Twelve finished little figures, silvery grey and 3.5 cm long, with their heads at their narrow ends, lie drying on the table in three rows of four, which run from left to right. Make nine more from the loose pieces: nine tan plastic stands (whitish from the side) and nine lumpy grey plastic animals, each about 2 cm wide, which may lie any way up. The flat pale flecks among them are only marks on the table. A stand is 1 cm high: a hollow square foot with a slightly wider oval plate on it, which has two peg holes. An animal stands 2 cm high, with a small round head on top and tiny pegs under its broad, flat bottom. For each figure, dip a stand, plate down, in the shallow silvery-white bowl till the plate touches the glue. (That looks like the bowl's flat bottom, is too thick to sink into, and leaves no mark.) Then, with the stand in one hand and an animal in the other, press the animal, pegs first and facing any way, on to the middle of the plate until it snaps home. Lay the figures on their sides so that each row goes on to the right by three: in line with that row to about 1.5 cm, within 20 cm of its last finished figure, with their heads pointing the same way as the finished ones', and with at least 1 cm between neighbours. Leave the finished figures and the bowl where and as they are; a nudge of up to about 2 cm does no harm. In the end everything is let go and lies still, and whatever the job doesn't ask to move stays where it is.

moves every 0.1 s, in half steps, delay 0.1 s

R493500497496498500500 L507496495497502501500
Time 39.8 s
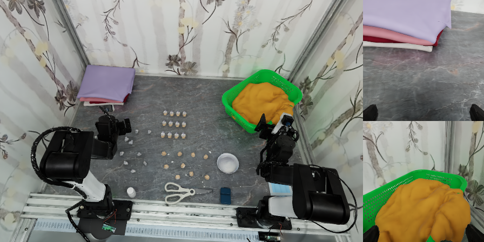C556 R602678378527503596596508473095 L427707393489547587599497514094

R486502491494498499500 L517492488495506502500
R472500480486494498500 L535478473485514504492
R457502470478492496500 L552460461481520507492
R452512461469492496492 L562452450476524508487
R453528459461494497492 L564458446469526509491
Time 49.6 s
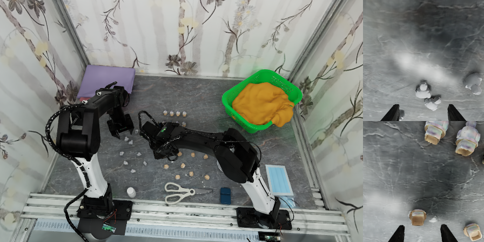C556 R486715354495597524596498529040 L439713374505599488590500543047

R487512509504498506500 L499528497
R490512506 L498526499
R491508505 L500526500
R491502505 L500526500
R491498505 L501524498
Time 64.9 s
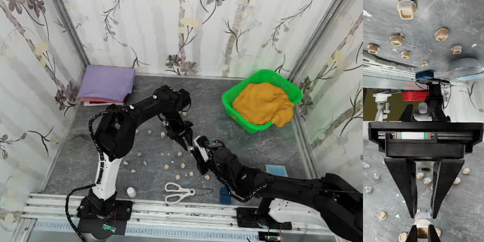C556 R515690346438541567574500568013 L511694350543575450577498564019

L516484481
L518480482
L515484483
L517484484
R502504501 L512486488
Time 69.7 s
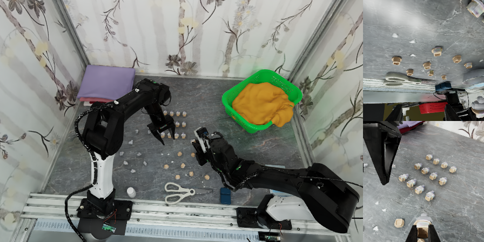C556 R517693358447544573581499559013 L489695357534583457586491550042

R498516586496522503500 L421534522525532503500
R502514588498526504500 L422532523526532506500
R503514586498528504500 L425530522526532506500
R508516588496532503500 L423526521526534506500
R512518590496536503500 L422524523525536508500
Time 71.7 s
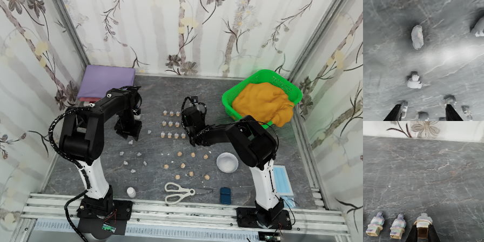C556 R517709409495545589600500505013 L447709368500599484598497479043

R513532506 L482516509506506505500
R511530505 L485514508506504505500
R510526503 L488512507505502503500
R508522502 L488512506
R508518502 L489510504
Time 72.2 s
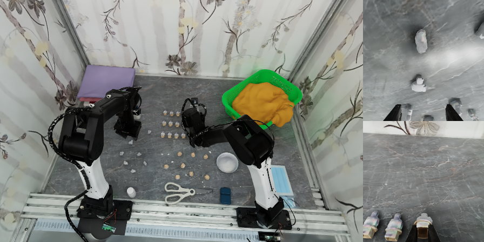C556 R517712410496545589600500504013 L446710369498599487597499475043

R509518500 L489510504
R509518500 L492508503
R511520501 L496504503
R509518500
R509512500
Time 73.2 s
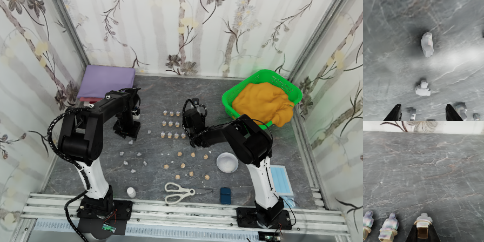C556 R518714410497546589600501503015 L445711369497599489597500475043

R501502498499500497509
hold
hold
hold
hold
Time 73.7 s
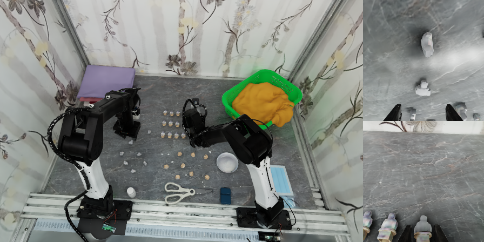C556 R519714410497546589600501502026 L445711369497599489597500475043

hold
R496490494
R494478488
R485458466494498499500
R480434446491498500500
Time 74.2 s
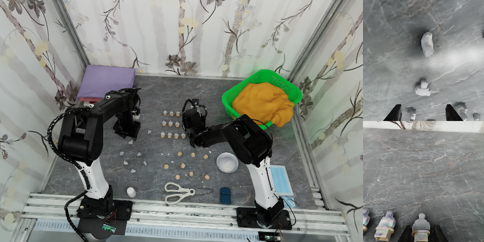C556 R519715410498547588600500502026 L445711369497599489597500475043

R465424425488496503500
R460430412485498504500
R470460410479500501500
R478490407475502497508
R478496407472502498508
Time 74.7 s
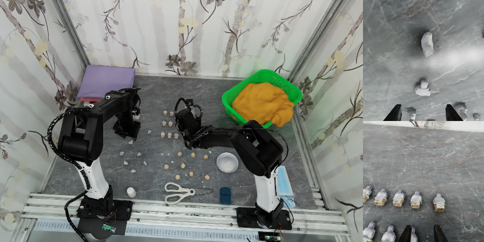C556 R511705396496555583600499506027 L445711369497599488597500475043

R475488410476502499505
R473480409477502502505
R473476409477504502505
R476480408477504502500
R476482406473504500500
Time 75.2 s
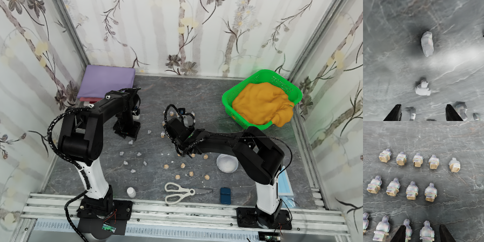C556 R504706380496568573600497508037 L445711369497599488597500475043

R478486403471502499500
R478486403470502499500
R477488400469500500500
R478492398465500499500
R481498397463500498500
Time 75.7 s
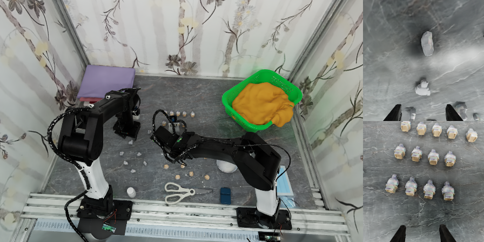C556 R496704364496578563600498510037 L445711369497599488597500475043

R483506401461500497500
R490520406461498494500
R496532416462498491500
R504534433468500489500
R505536443469500490500
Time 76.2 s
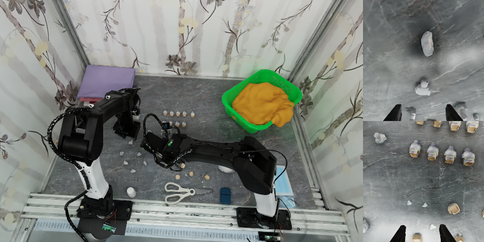C556 R489702351493586550599501512037 L445711369497599488597500475043

R506532450470498492500
R505532453472498493500
R505530458474498494500
R503528461477498493500
R504524464478498494500
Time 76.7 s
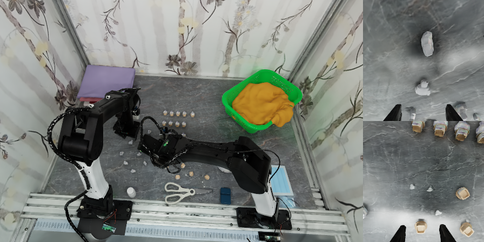C556 R488707345494592538599501512037 L445711369497599488597500475043

R506522465478498494500
R508524466478498494500
R509522469481498493500
R510520474483498494500
R513516477487498494500
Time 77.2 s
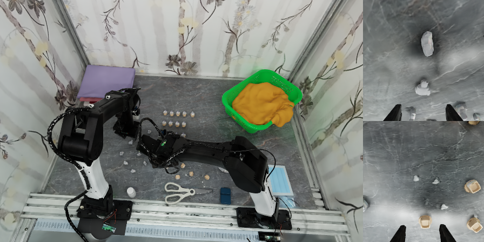C556 R487709342494595531599502514037 L445711369497599488597500475043

R512512479489500495500
R514512480490500493500
R513510482490500493500
R511510486492500494500
R510508489495500496500
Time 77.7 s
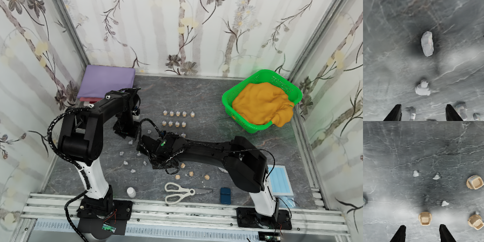C556 R487710341495596528599501514037 L445711369497599488597500475043

R505504494
R502502496
hold
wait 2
R500516496 L500510500500506500500
R501528494500496500500 L500518500500510500500
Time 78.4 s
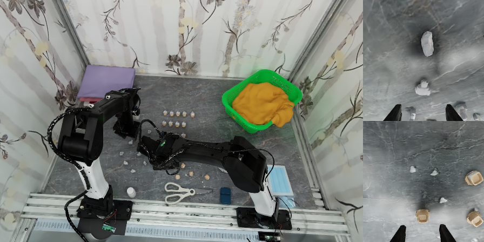C556 R488710340496596526599500514037 L445711369497599488597500475043

R501534494 L500520500500512500500
R500536496 L502524505502512501500
R496530500 L502526510502510501500
R495526502 L500528509502508501500
R496526503 L498530508502506501500
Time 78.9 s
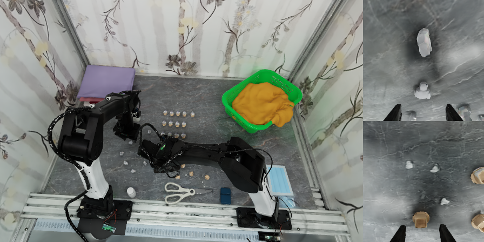C556 R488715339497597526599499514037 L445713368497599488596499471043

R496520503 L499532506
R497514501 L499534506
R497510501 L500532509
R499508502 L499528506
R500508500 L499524506
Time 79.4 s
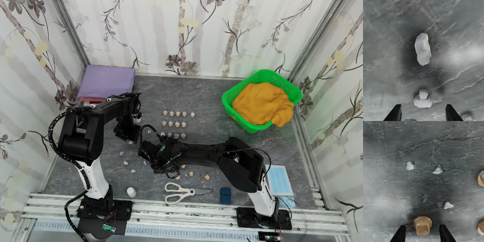C556 R488717339496596526599500514037 L445716368498599489595499470043

R500508500 L499520506
R502508501 L498520504
R500506500 L498518504
L498516504
L499508502
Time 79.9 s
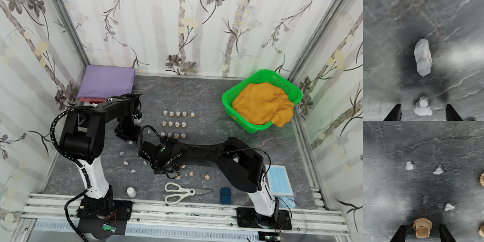C556 R488718339496596526599500515037 L445718369497599489595499469043

hold
hold
hold
R502500501498500499495 L500500500499500502495
R502498501498500499495 L501500498500500500495
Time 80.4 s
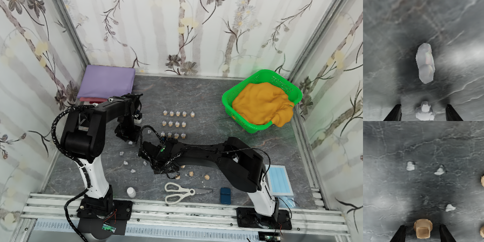C556 R488718339496596526599500515037 L445719369497599489595500469043

R502498501498500499490 L501500498500500500490
R502498501500500500490 L500500500500500500490
R502498501500500500490 L500500500500500500490
R502498501500500500490 L500500500500500500490
R502498501500502500490 L500500500500500500490
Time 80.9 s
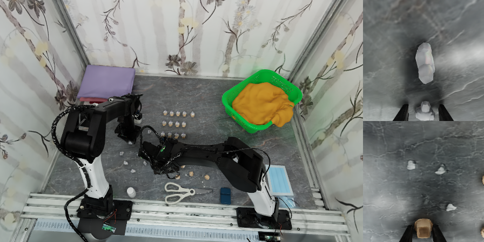C556 R488718339496597526599500516020 L445719369496599489595500469026

R500498500500500500491 L500500500500500500490
R500498500500500500493 L500500500500500500490
R499498502500500500494 L500500500500500500490
R499498502500500500495 L500500500500500500495
R498498499500500500495 L500500500500500500495
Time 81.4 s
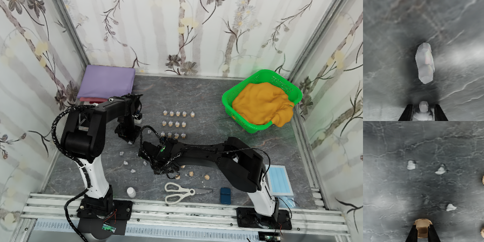C556 R488718339496597526599500516013 L445719369496599489595500469020

R498498499500500500505 L500500500500500500495
L500500500500500500505
hold
hold
hold
hold
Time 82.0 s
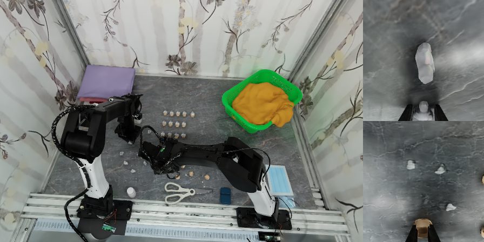C556 R488718339496597526599500516013 L445719369496599489595500469020

hold
hold
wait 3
R504486502 L501492498498498499500
R507470503 L501482498498496499500
R526440506504494502500 L504464497495488496500
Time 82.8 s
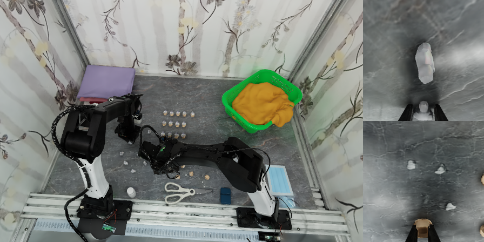C556 R488718339496597526599500516013 L445719369496599489595500469020

R545410508507488503500 L505444494492480494500
R571410510508486506500 L510432498491474491500
R590424512508484506500 L514432494490470489500
R595456510508484502500 L512436488488468488500
R591482509509482500500 L518446482487468489500
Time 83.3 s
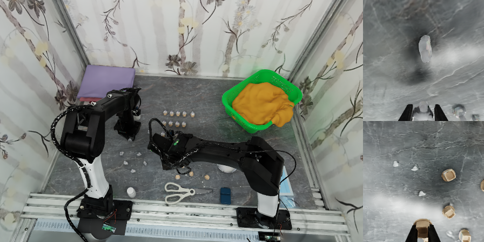C556 R498706340493596528598501521013 L446712369499599484597498477020

R585490508510480503500 L523452480487468489500
R583488511510480507500 L527456480487468489500
R556484514509484509500 L524464483489474490500
R552484516511482510500 L530470483489474490500
R556488514513478511500 L536476482489474490500
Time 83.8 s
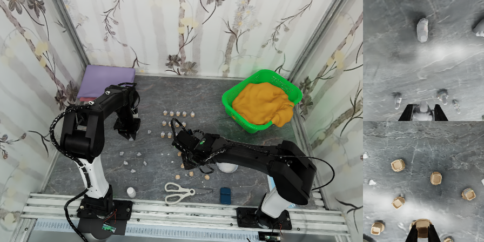C556 R516705341493595529596498529013 L448707367505597478600493493020

R577494511514476509500 L543478481487472489500
R557488510512480508500 L536480484491476491500
R549486513515476510500 L536482484489474490500
R553490514515472510500 L537482483486472491500
R574494512516470508500 L543484481485470490500
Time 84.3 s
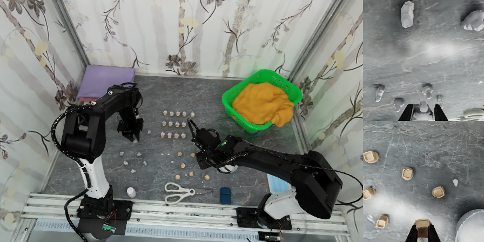C556 R530705343488594532592499538013 L453706364511596474599491506020

R555490511514476507500 L535484483486476491500
R547488509517470506500 L537486483486474491500
R553490510517468506500 L537488483484472492500
R567494508517466506500 L541488480481470493500
R564504505512468503500 L545490475475464492500
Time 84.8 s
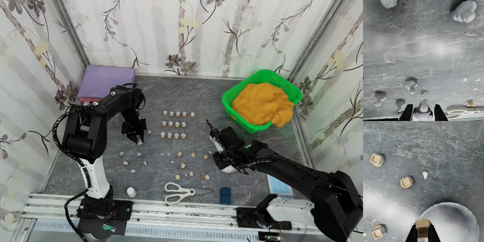C556 R546704345483592536588497548013 L459705362517594470598489519020

R549518499504466500500 L549490473471460491500
R525544490491470496500 L552488472469458491500
R509560482481478493500 L552486472469456491500
R500562478478484491500 L552484470466456492500
R500556478478490494500 L552482470463454493500
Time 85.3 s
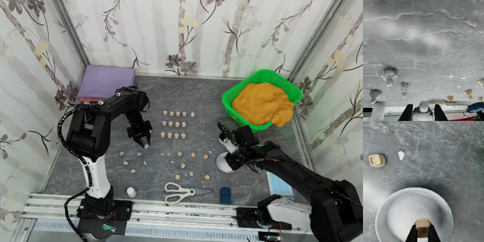C556 R556710344483594529581497558013 L466706358526589463591490539019

R500544482484494497500 L551482469461456494500
R502540483486496498500 L550480471461456494500
R502536483487496498500 L547478472462458495500
R503542479486496498500 L543476474464460496500
R503544475484496497500 L535476477469468496500
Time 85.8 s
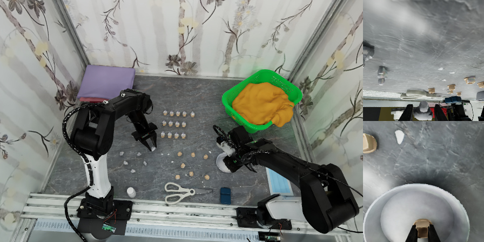C556 R557716343486597519580499560013 L473706355535583456581497558019

R506546470485498495500 L527480480470474497500
R506532474490498497500 L524480483478482496500
R506522478496498500500 L523480484482486496500
R502496487506500505500 L532478489487490496500
R497476496517500511500 L540476491487492496500
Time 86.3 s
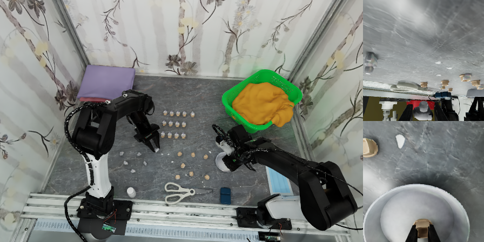C556 R556716344486597519580500561013 L477705353540578453574503567019

R489448504530498517500 L552474494488492497500
R481424515539498521500 L561472494489492495500
R482440514532498517500 L550476493488492497500
R463452507528496520500 L555476496489490495500
R445456504527496522500 L563476499489490495500
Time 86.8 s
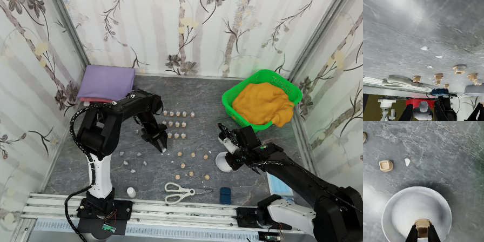C556 R554705345478591536579495561013 L485703352540578451575503567019

R449464504525498521500 L554476499491490496500
R439464511528500525500 L558476499491492496500
R430468513530502530500 L560476500491490496500
R430472511528500529500 L555478500491490496500
R424464514533502534500 L561476498491492496500
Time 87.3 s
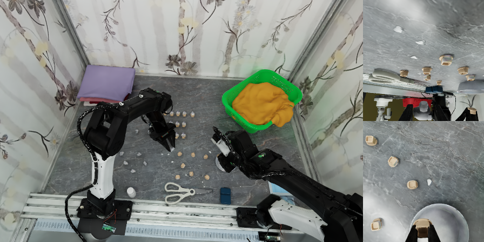C556 R543701344466583544576496565013 L495702352540578452574504567019

R419454521539504539500 L566474496491492496500
R432458521534504534500 L554474499492492494500
R433454523535504537500 L547474494490492493500
R436448527535504539500 L540476495489490495500
R437452521533504538500 L539476497491492496500
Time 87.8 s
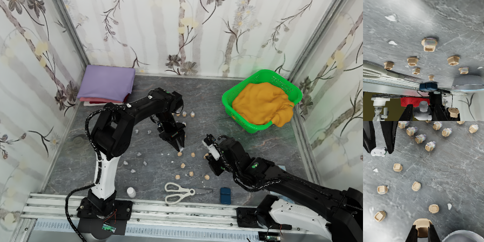C556 R531698344454571554574497567013 L504700352540578452574504567019

R442454519532502535500 L536476495491492496500
R451454519528504534500 L530478492491494496500
R457454519527504531500 L523480493491494496500
R464456516524504529500 L520482496491494496500
R469458514523504527500 L518482495492494494500
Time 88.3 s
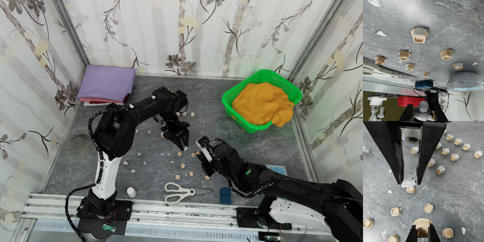C556 R521696344445558560573498568013 L507698352540578452573504568019

R474462512519504525500 L516482494492494494500
R477462511517504524500 L517480493492494494500
R478464509517502524500 L517480493492494494500
R479466507516502523500 L517480493492496494500
R483468507515502520500 L516480494492496494500
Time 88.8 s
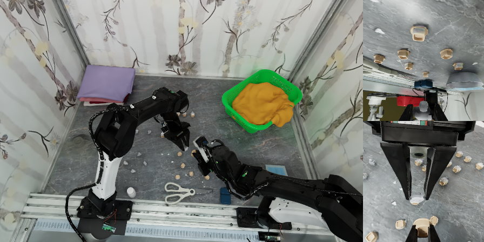C556 R517694345442551563573498569013 L508698351540578452573505568019

R488468507512504517500 L513480495493496492500
R493470505510504516500 L513480495492496494500
R496472505510504516500 L512480494492496494500
R496474505508502515500 L511482496494496495500
R496474505508502515500 L505490494493496497500
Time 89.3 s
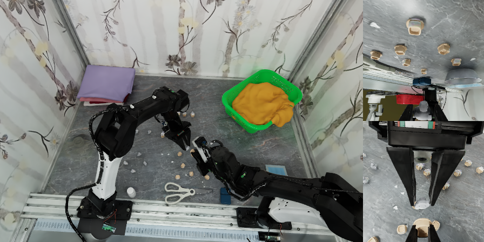C556 R516693345441548565573498568013 L510697352542577452572504569019

R496476505507502512500 L501496494
R496476505508502511500 L500498496
R496480503505500509500
R497486501504500506500
R500494500
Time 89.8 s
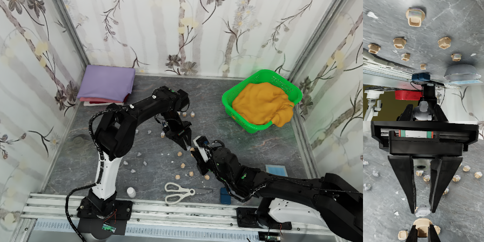C556 R516691346439543567574500568013 L510696351544575450571505570019

R500500500
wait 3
L498498499
L501496498
L502490496
L504486495
L507484495
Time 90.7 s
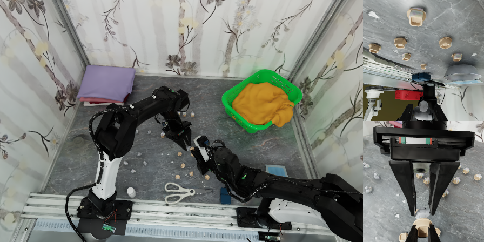C556 R516690346438541567574500568013 L510696351544575450571505570019

L509484495
L508484497
L504486500
L504486502
L504486502
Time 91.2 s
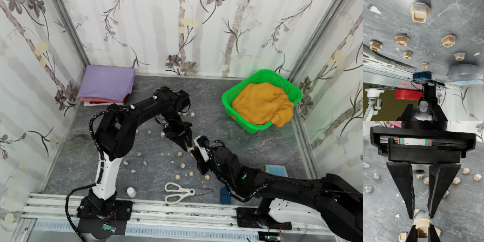C556 R516690346438541567574500568013 L511695349543575449571507570019

L504486502
L504486502
L504488502
L502490501
L500492500
L500492500
L500492500
L500494500
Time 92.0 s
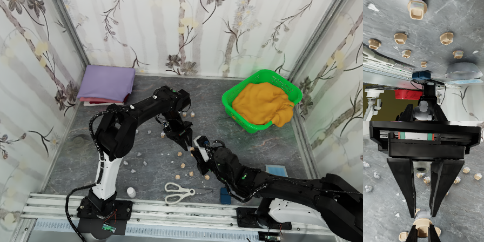C556 R516690346438542567574500568013 L511694350543575450571506570019

hold
hold
L503500499
L504498495
L509492491
L511488487
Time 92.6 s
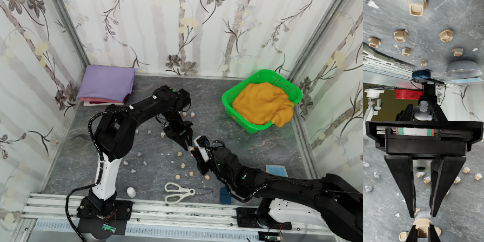C556 R516690346438542567574500568013 L512693349543575450571505570019

L513482486
L516480485
L516482485
L516482485
L511486490
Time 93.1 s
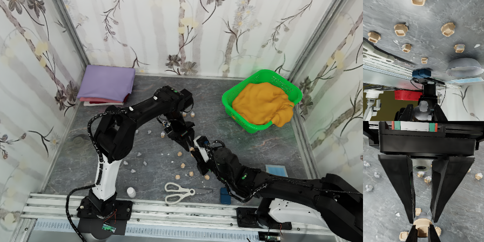C556 R516690346438542566573501568013 L513692348542576451571506570019

L508488493
L508488493498502495500
L506492496498502495500
L502496501498502495500
L503496499498502495500
L503496499498502495500
L503496499498502495500
L503496499
L503496499
L503496499
L503496499
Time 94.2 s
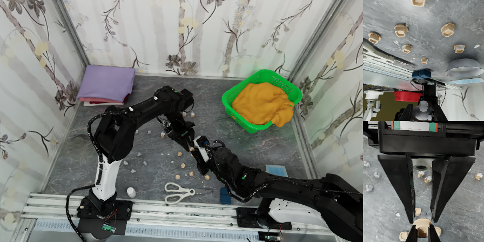C556 R516690346438542566573501568013 L513692348542577451571506570019

L504496497
L504496497
L504496497
L504498497
hold
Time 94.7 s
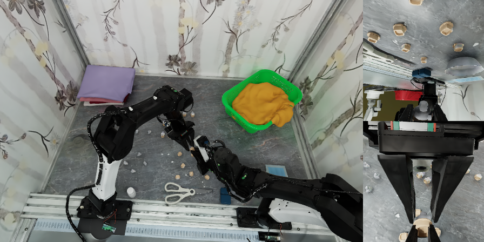C556 R516690346438541567574500568013 L513691348543576451572504570019

hold
hold
L502500496498500499520
L502500496498500499520
L501502498500500500513
L496508505
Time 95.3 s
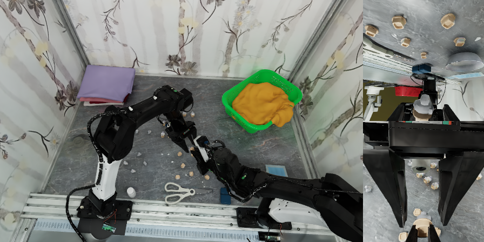C556 R516690346438542567574500568013 L514690347545573449571505570038

L494510508506500505500
L494510508506500505500
L494510508506500505500
L494510508506500505500
L490504511505500504500
L488498516
